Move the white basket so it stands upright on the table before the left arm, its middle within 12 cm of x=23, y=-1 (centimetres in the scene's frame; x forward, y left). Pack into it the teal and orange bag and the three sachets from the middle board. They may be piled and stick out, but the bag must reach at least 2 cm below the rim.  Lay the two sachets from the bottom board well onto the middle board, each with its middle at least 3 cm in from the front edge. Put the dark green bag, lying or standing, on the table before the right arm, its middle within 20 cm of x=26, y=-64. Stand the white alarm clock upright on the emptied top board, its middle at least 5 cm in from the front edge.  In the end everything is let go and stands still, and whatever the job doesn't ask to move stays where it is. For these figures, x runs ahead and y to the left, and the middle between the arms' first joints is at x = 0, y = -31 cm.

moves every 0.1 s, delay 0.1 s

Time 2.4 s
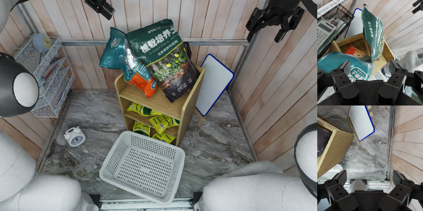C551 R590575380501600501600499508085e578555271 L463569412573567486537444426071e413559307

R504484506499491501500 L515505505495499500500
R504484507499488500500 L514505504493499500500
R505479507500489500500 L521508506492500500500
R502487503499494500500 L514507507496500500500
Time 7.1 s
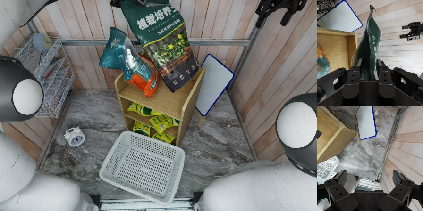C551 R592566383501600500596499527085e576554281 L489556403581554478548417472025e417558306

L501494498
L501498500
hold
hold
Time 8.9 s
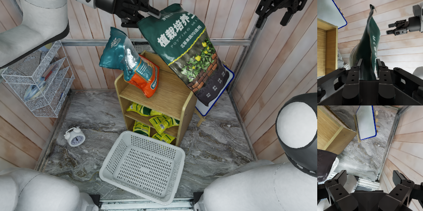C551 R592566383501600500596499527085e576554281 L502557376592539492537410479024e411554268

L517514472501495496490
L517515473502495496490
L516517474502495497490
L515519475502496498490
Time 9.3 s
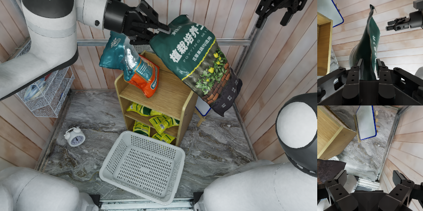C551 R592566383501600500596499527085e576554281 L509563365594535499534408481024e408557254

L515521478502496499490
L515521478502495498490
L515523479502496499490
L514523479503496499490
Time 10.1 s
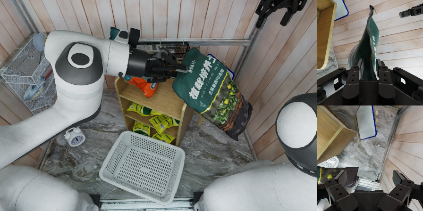C551 R592566383501600500596499527085e576554281 L521583347594533512535408482024e405565237

L513525485503496500490
L514525483503497501490
L514525483503497501490
L513525484503497501490
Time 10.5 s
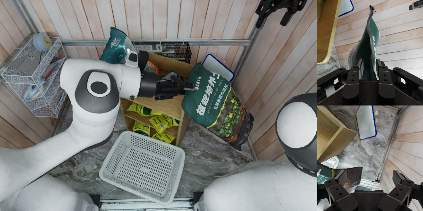C551 R592566383501600500596499527085e576554281 L527595341592534517537409482024e405567234

L513524485503497500490
L514524484503497500490
L515525485503497501490
L515526486503497501490
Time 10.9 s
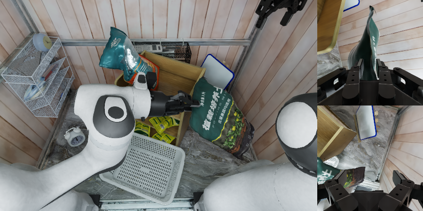C551 R592566383501600500596499527085e576554281 L533607334591535522539410483024e406568233

L515526488503498501490
L515525490503498500490
L516525492503499501490
L516525492
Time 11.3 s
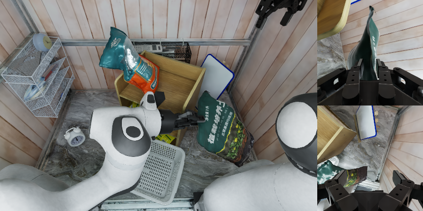C551 R592566383501600500596499527085e576554281 L538620329590536526541410483024e411568232

L515526495
L516527496
L517528498501501501490
L517528500
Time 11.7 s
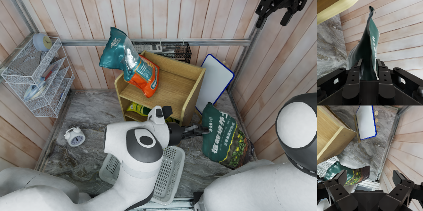C551 R592566383501600500596499527085e576554281 L544633326589537527542411483024e420567233

L516527503500502501490
L516528504500503500490
L515526503500504500490
L513521503501503500490
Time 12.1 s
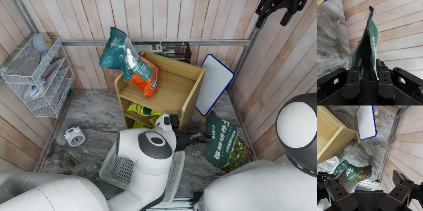C551 R592566383501600500596499527085e576554281 L550646326589539524543411485024e430566238

L511515502501503500490
L508507501
L507506501e510504499
L505506502e510505497
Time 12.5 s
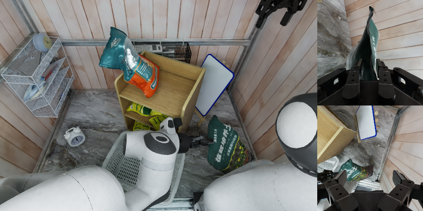C551 R592566383501600500596499527085e576554281 L553652327589539522543411485024e437566242

L506508500501502500490
L505505500
L506503501
L505503501
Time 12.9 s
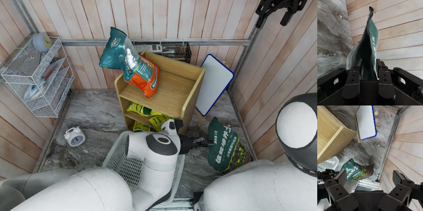C551 R592566383501600500596499527085e576554281 L554656327589539521543411485024e440567242

L505505500501502500490
L505504500e508505497
L504501501e506505496
L503498501
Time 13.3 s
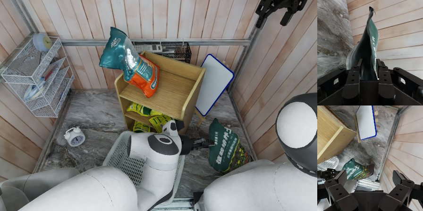C551 R592566383501600500596499527085e576554281 L556659328590540520543411485024e443568243

L502497499
L501497499
L501497499
L501497499
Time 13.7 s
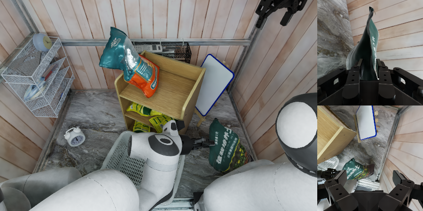C551 R592566383501600500596499527085e576554281 L556659328590540520543411485024e444569242

L501498499
hold
L500502500
L500505500
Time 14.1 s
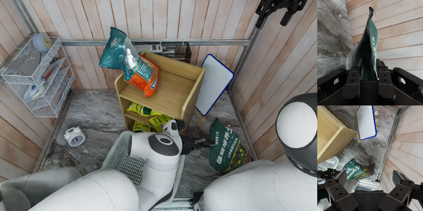C551 R592566383501600500596499527085e576554281 L556658328590539520543411484024e444569242

L500508500
L500508501
L501507501
L501507501
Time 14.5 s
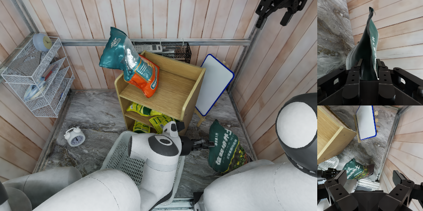C551 R592566383501600500596499527085e576554281 L556661328590540519543411484024e445569242

L501508500e508508492
L500508500e508509491
L499509500
L499511500
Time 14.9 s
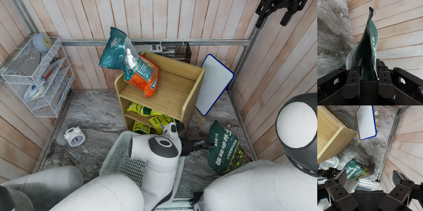C551 R592566383501600500596499527085e576554281 L556663328590538520542411483024e447571241

L499512500
L500500500500500500490
L500500500
hold
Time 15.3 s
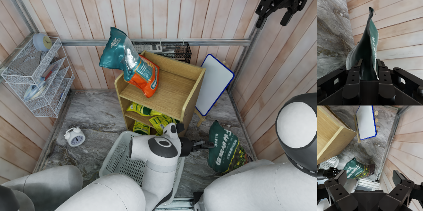C551 R592566383501600500596499527085e576554281 L557663328590538520541410483024e448572240

hold
L499501500500500500540
L499501500500500500540
L498500500500500500540
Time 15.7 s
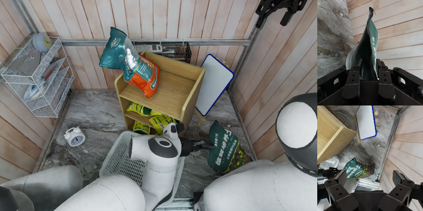C551 R592566383501600500596499527085e576554281 L557663328591538520541410483028e447572240

L496503499500500501540
L483491495500500501540
L469478492500500501534e463492485
L462467489500500501524e450493478
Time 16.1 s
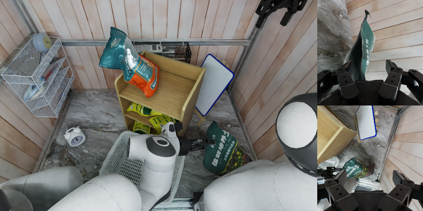C551 R592566383501600500596499527085e576554281 L553660328591537520540410484065e443571239

L464465489500501501515
L472456493500500501506
L476451494
L487470496
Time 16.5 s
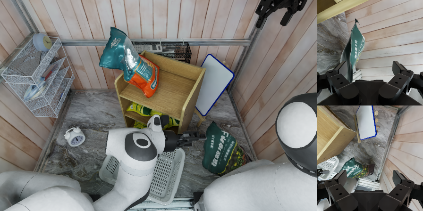C551 R592566383501600500596499527085e576554281 L541643325591537520540410484085e425570231

L494494497
L498509501
L500502502
hold
